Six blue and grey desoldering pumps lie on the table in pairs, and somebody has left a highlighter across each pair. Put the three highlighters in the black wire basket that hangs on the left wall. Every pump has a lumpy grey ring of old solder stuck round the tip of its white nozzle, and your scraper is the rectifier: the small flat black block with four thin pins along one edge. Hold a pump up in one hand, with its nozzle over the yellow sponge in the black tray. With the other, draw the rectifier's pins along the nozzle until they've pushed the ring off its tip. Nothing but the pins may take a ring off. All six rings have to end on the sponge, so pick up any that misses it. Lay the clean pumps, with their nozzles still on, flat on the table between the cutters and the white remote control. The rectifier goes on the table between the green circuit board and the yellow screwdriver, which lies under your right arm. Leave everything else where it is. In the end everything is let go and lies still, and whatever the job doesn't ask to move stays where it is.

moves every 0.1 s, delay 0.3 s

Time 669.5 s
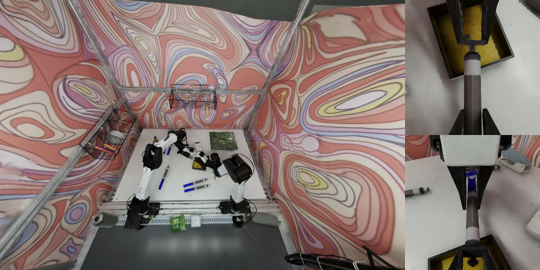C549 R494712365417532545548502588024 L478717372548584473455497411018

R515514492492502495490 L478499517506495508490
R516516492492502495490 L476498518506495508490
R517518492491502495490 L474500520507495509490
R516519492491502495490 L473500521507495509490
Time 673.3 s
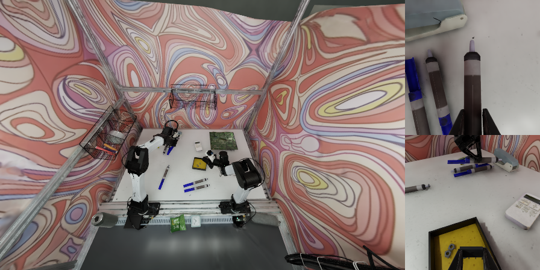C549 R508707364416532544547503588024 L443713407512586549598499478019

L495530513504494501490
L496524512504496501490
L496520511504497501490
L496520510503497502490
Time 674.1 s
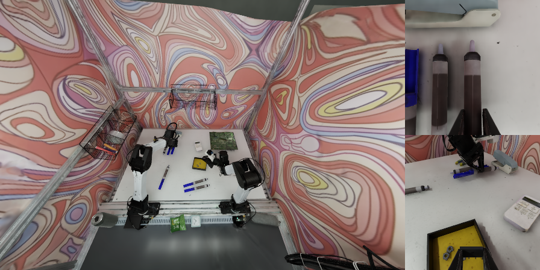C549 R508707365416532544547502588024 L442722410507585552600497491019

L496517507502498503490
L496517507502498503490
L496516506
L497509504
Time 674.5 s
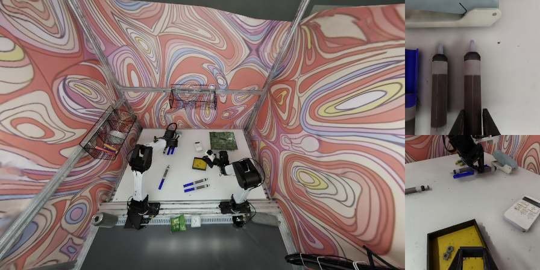C549 R508707365416532544547502588024 L441724411506585553600498492019

L499501504
hold
hold
hold
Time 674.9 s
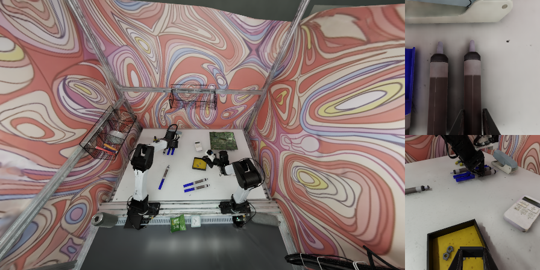C549 R508707365416532544547502588024 L441727412504584554600500493019

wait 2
L500500499499500499514
L500499499499500499513
L500499499499500500512
hold
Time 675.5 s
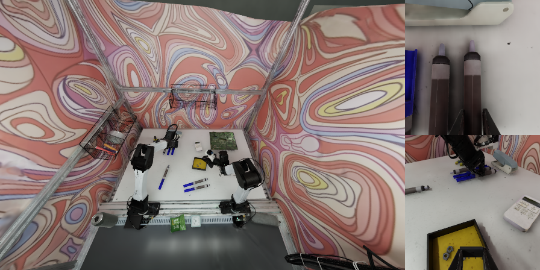C549 R508707365416532545547502588024 L440727412504584554600500493019

L500489499
L500479500
L500466497
L500454494
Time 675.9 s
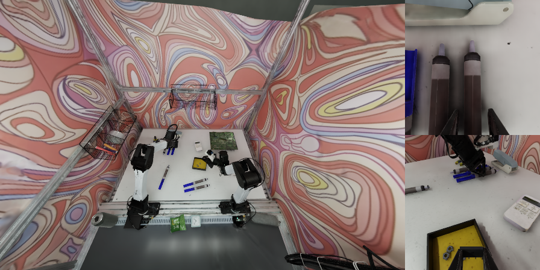C549 R508707365416532544547502588024 L440727412503584554600500493031

L498449480
L498445469503501499500
L496459447503501499509
L493479428502502499509
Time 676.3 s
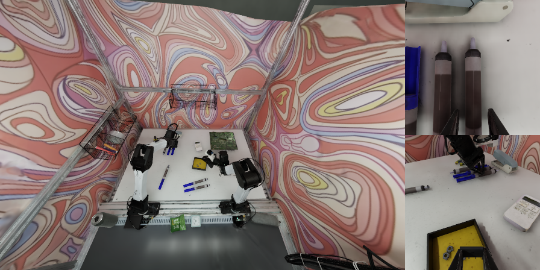C549 R508707365416532544547502588024 L440722410503586551600501493031

L492493419501502499505
L492494423503502499500
L494489430506502498500
L494488431507501498500
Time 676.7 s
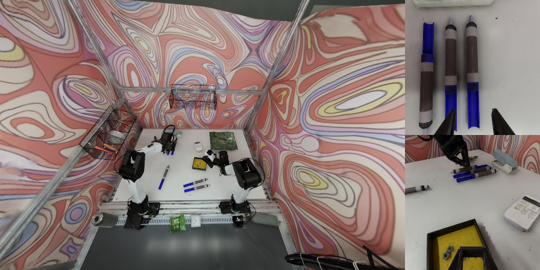C549 R508707365416532544547502588024 L438716387504587549600501490039

L493491430507501498500
L492494429505501498500
L492497437504500499500
L492499445
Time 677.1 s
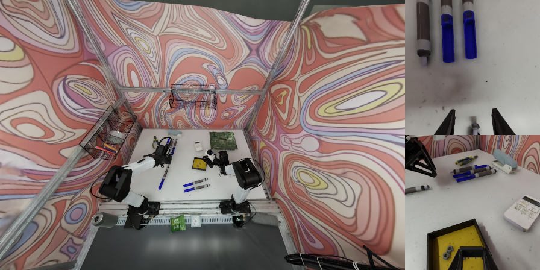C549 R508707365416532544547502588024 L436716361507586551599500486039

L492503459
L490505468498498502500
L490505481498497502500
L492505488498498502500
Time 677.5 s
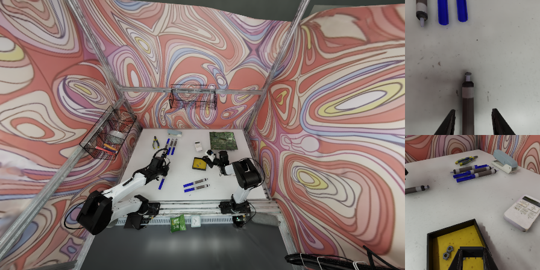C549 R508707365416532544547502588024 L436714343511583555599499483039

L494504493498498502500
L495503495
L496502496
L496502496
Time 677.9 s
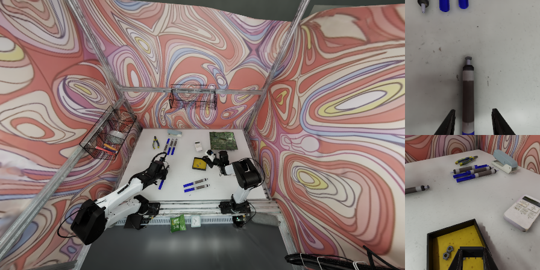C549 R508707365416532544547502588024 L435714339509583554599499484039

L497501497
L497501498
hold
hold
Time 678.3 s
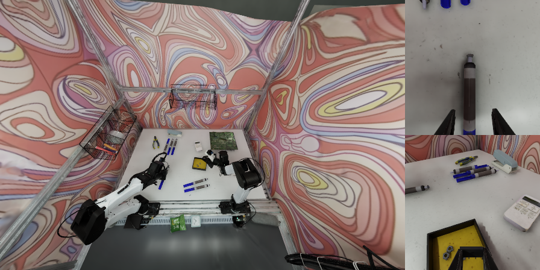C549 R508707365416532544547502588024 L434715338508584554599500485039

hold
hold
hold
L500508501
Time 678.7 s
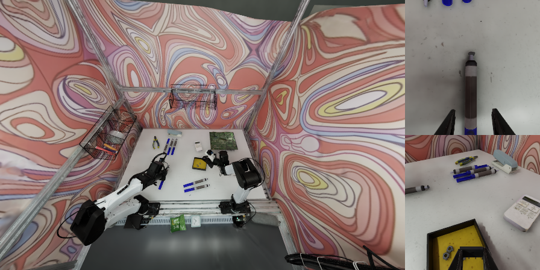C549 R508707365416532544547502588024 L433715338508584553599500485039

L499517501
L499524502
L501526505
L503519508504501498500
L505512510505501497500
L506504512505502497500
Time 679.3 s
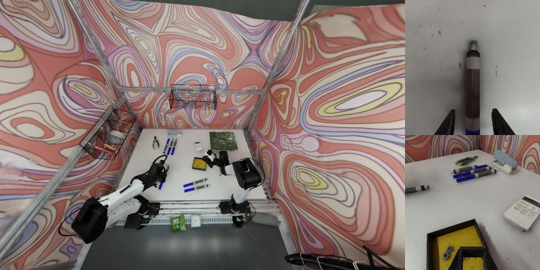C549 R508707365416532544547502588024 L432723335506586550599502486039

L506501511505502497500
L506499509504502498500
L505499506503502498500
L505498505502502499500
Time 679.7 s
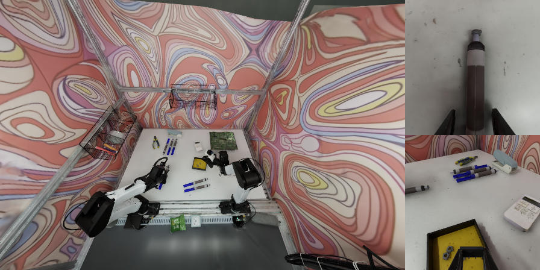C549 R508707365416532544547502588024 L432727336506585552599501487039

L504499504
L504499503
L503499504
L503499503
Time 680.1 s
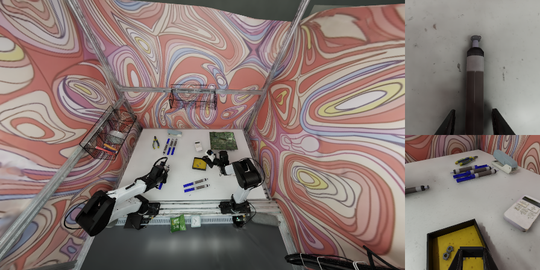C549 R508707365416532544547502588024 L432727337507584553599501487039

L503499502
L503499502500502499461
L502499501500501499461
L502499500500501499482
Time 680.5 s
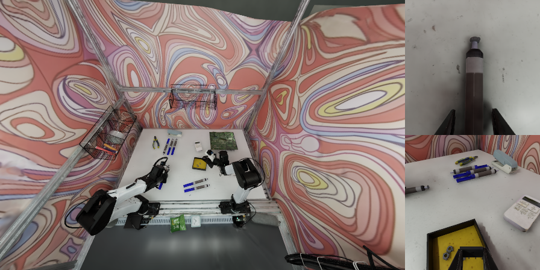C549 R508707365416532544547502588024 L433727338507584554599501486029

L501500500500500499483
L500500500500500499483
hold
hold
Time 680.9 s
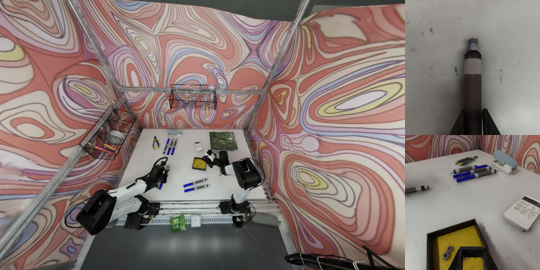C549 R508707365416532544547502588024 L433727338508584554599500485018

hold
hold
hold
L500484500
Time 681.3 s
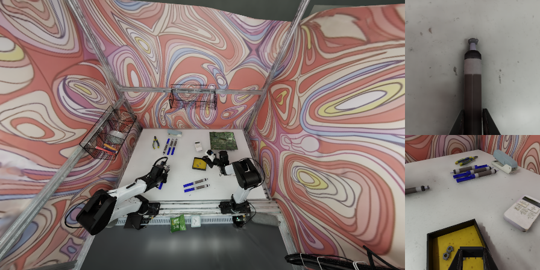C549 R508707365416532544547502588024 L433727338509584554599500484018

L500469500
L508459507501508501490
L516458514501516502490
L529474521501532504490
L540486526501544506490
L550492532504554505490
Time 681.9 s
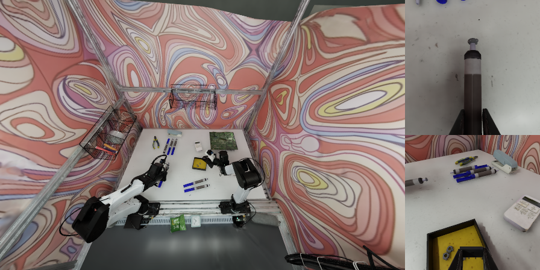C549 R508707365416532544547502588024 L436715342514581556597499476018

L558487538508559503490
L563483543512562499490
L565483543513563498490
L563490540512564498490
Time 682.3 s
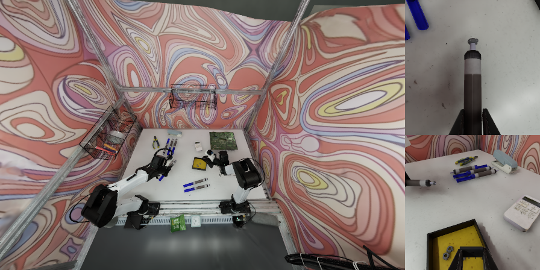C549 R508707365416532544547502588024 L446716349529585543580503441018

L561495535511564499490
R496500502 L558501529508564499490
R492501504 L556506524506564500490
R487501507 L548508514504557500490
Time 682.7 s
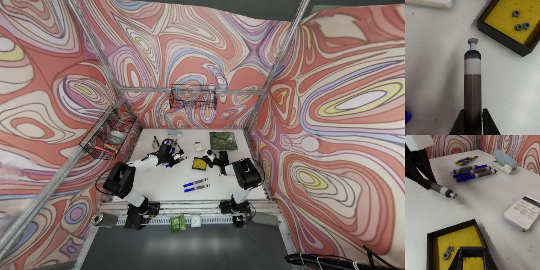C549 R508707365416532544547502588024 L464714366550582528534511406018

R484501509 L541508503501551500490
R483500509 L529506488497539500490
R484500510 L520504484495530500490
R486500509 L510503478493519500490
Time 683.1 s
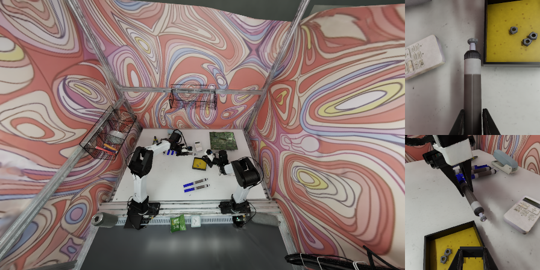C549 R505707367416532544547502589024 L478717381557582507480522405018

R488501508 L506501479492511499490
R491501506 L505501480492506499490
R493500505 L506500483493504498490
R496499504 L507499486493503497490
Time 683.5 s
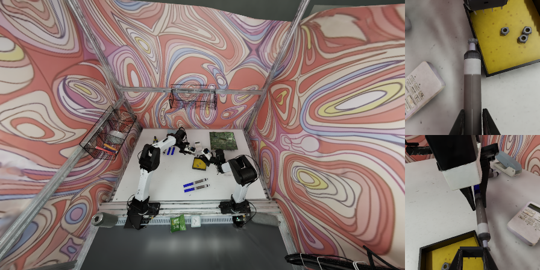C549 R500708369416532543546501589024 L482718381555583496459523412018

R497499503 L507499486493503497490
R498500502 L506499488494502498490
R498500502 L504500492496501499490
R498499502 L502500496
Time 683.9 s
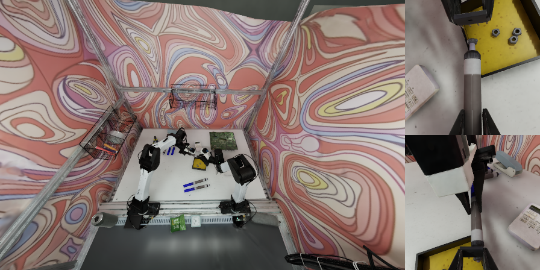C549 R499708370416532544547501588024 L482718379556583492457521412018

R498499501
hold
hold
hold
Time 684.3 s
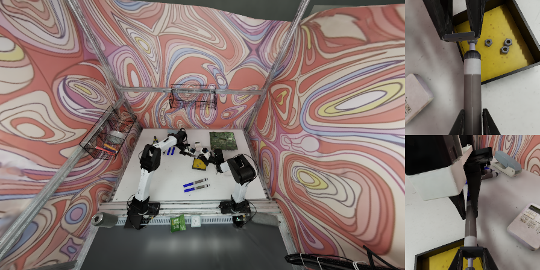C549 R499708370416532545548502588024 L483718377557582489456518412018

hold
R500504499
R501507497
R502510497
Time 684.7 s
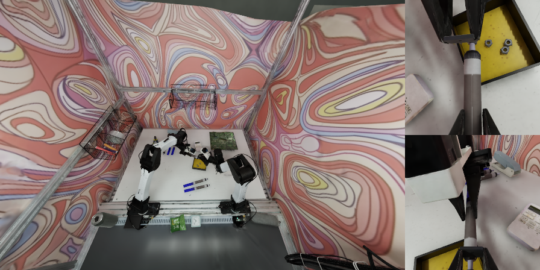C549 R499708371417532545548502588024 L483718377557582489456518412019

R502512495
R502512495
R503512494
R503510494
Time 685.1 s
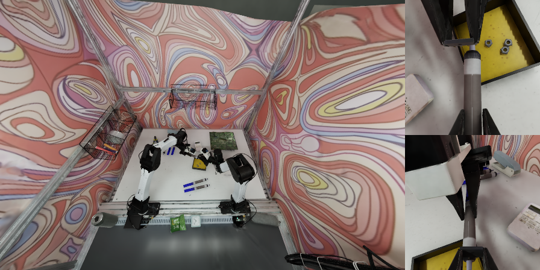C549 R499710371417531545548501588024 L483718377557582489456518412019

R503509494
R503508494
R503508494
R503508493
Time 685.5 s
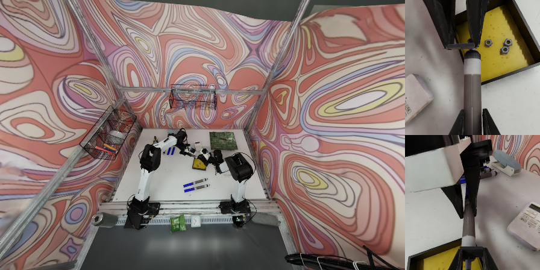C549 R499711371416531546548500588024 L483718377557582489456518412019

R503508493
R503508493
R503507495
R502503497
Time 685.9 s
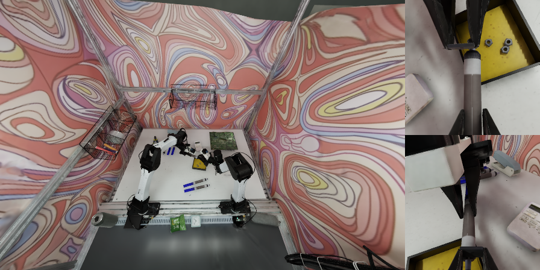C549 R499711371416530546548500588024 L483718377557582489456518412019

hold
hold
hold
hold
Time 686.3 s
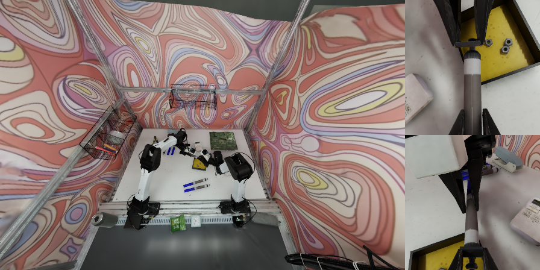C549 R499713370417532545548502588024 L483718377557582489456518412019

R501500499 L498499502
R502501498499500500490 L496499503501499501490
R504501497 L495498505502499502490
R504502495498500499490 L494498506502498503490
R505502495497500499490 L492497508503498503490
R506502495497500499490 L490497509503497504490
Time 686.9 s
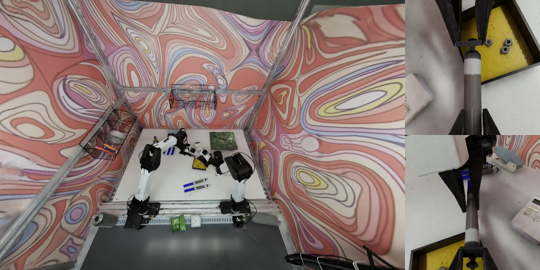C549 R500713369417532545548502588024 L483718377556582489456518412019

R507503494496501498490 L488497511504497505490
R509505493495501498490 L485497513504496506490
R509506492494501498490 L482498515505495506490
R510508492493501497490 L480499518506494507490
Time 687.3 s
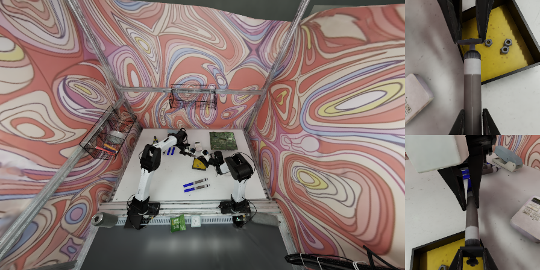C549 R500713369417532545548502588024 L483717377556582488456518412018

R511510491492501497490 L477499520506493508490
R512512491492501497490 L474499522507493509490
R513513490492501497490 L471499524508492510490
R513514490491501497490 L468499526508492511490
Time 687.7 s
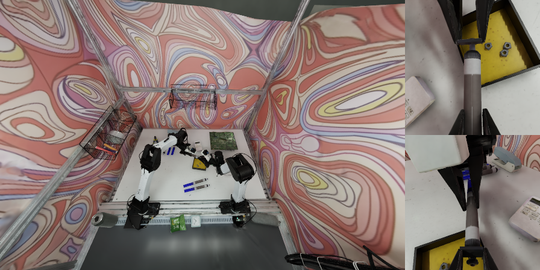C549 R501712368417532546549502587024 L484717376557582488456518412018

R513515490490502496490 L466499527508491511490
R514516490490502496490 L464499529509491512490
R514518490490502496490 L464501530509490512490
R514519490490502496490 L463501530509490512490
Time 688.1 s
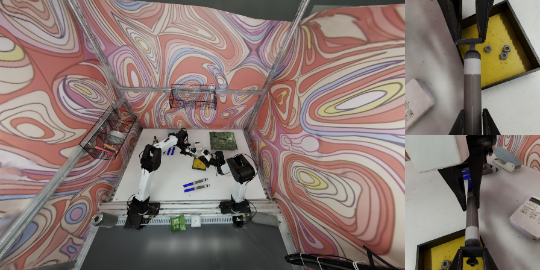C549 R502711368417532545548502587024 L485716376557581487455517412018

R512518490491502496490 L464501529509491512490
R503505495496500498490 L481497515506495506490
L496495505504499503490
R500497499 L501494500503501502490
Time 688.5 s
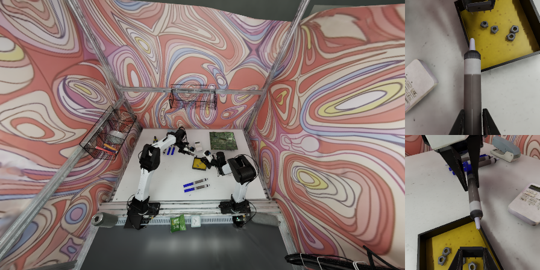C549 R506716366419538545551508585024 L475717383550587496462518409018

R500496500 L501494500
R500497501 L499493500
R499498501 L499493501
L499493501
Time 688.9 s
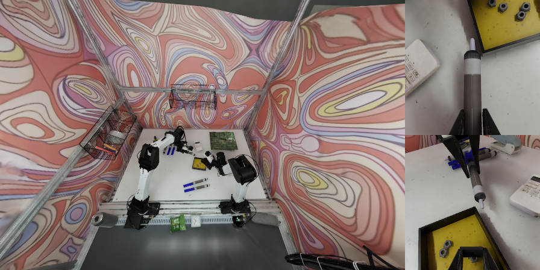C549 R506716365419539544551509585024 L475718384547588498461519410019

R499499501 L499493501
R499498501 L499495500
R499498501 L499498500
R499498502
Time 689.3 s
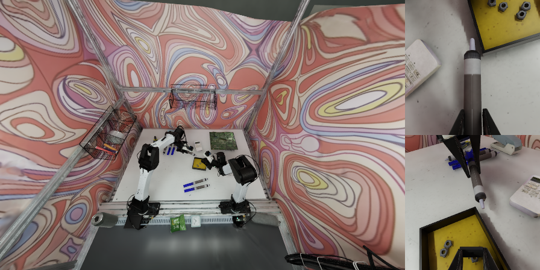C549 R506716365419540544551509585024 L475717384547588499461520410019

R499498501
R499498501
R500498501
R500498501
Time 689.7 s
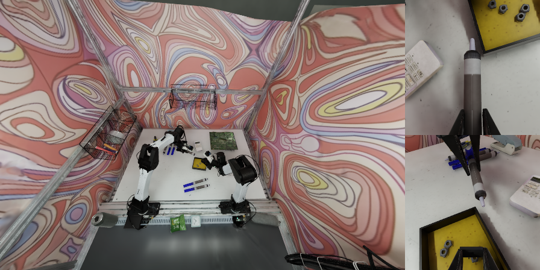C549 R506715365419539544551509586024 L475716384547588499461520410019

R499499501
R500499501
hold
R506494500502499501490 L496492502
R512489498504499501490 L491482505
R519484495506498502490 L485482512499485497490
R524484492506498502490 L478488517497471496490
R522492487503497502490 L475498521494453493490
R518497485501496501490 L477501530494442491490
R512502486499496501490 L479502537496435490490
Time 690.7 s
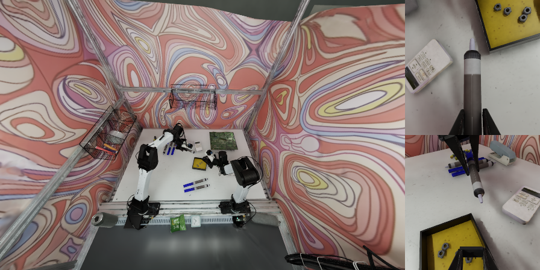C549 R511708367418533548551502586024 L470711387548587505474520405018

R509504487498497500490 L479502544497430489490
R505507488497498500490 L476501547498428489490
R503510489496498500490 L474499548499426489490
R502511490496499500490 L471498548500425489490
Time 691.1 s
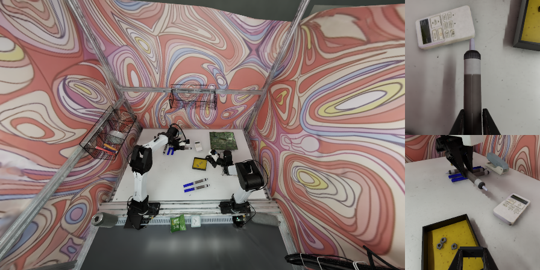C549 R515705366417530547549499587024 L465713392545587523524513404019

R503511491495499500490 L470497545501424489490
R503511492495500499490 L471504540501431490490
R503511492496500499490 L476510536501438491490
R502510494496500500490 L483526529502455494490
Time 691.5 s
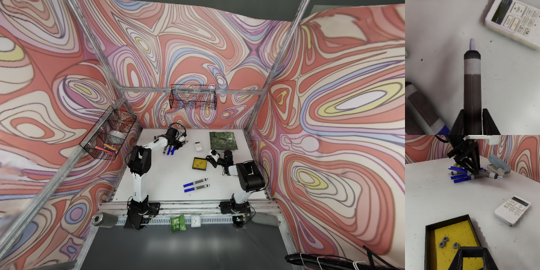C549 R515704365416529546548499588024 L457713403526586544580506441019

R501506496 L487541520501469497490
R501503499 L490545511501481499490
R500502499 L494541509502489500490
R500502499 L496533507503493501490
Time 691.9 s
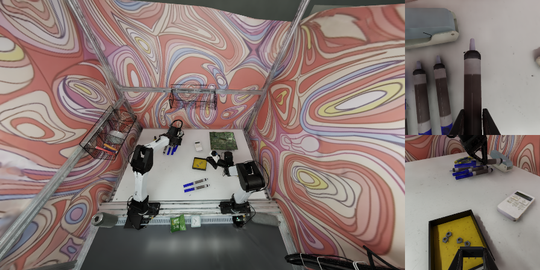C549 R516706363416531545548501588024 L452715411510585551599499483019

R500502500 L497526507503494502490
L497522507503495502490
L497521505503496502490
L497521504502496502490
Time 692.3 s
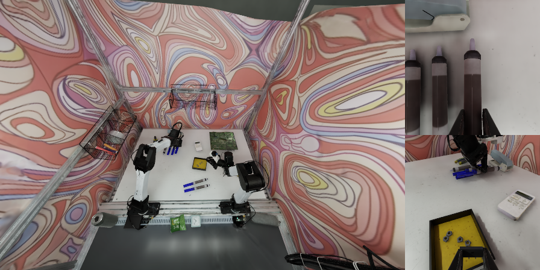C549 R516706363416531545548501588024 L451722411507585552599498489018

L496521503501496502490
L497519503501496502490
L497519503501496502490
L497519503501496503490
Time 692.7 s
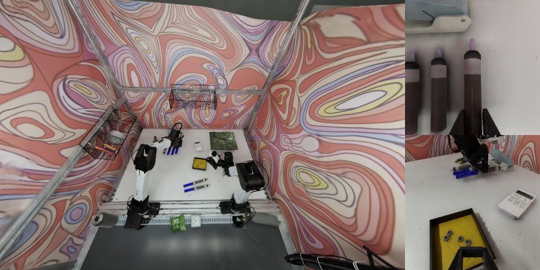C549 R516707363416531545548502588024 L451722412507585553599498490018

L497519503502496503490
L497517502501497502490
L497510502
L498501504
L498499502
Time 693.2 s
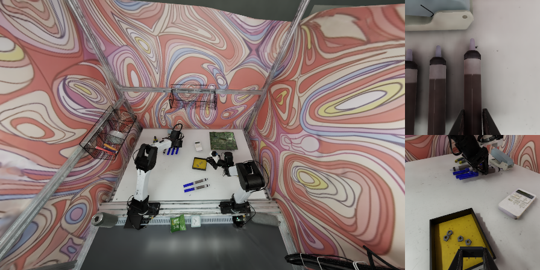C549 R516707363416531545548502588024 L451727412505585552600500492019

hold
hold
hold
hold
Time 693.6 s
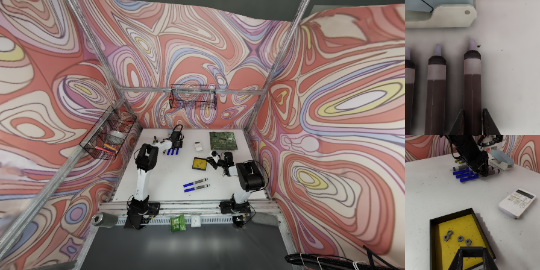C549 R516707363416531545548502588024 L451727413504584554600500493019

L500500499499500500514
L500500499499500500514
L500500499499500500512
hold
L500490499
L501480499
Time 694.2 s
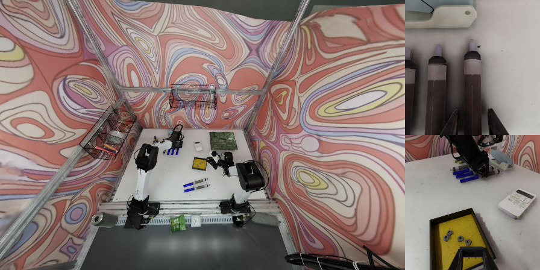C549 R516707363416531545548502588024 L451727413504584554600500493031

L502467497
L504455496
L509449485502503499500
L516443476503505499500
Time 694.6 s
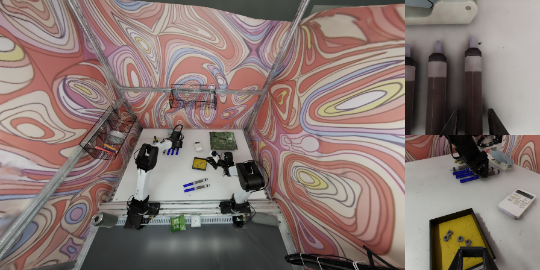C549 R516707363416531545548502588024 L450727412503585552600500493031

L528454456504514499509
L535473438502522499509
L539490427501528500505
L544492431502532499500
